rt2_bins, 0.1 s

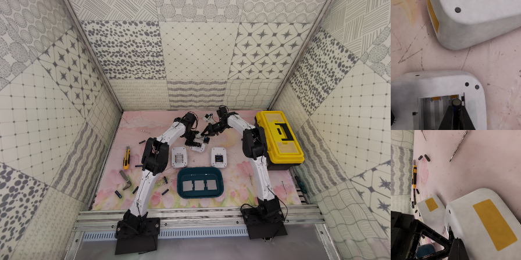R 482 -58 64, -5 83 -56, 27 -53 -81, 0. L 420 -22 44, -5 -47 -88, -88 43 -18, 9. Camera -110 63 902, 60 -7 -80, -9 -100 2

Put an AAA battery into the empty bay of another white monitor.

0 128 128 128 127 128 128 255 128 128 128 129 129 128 255
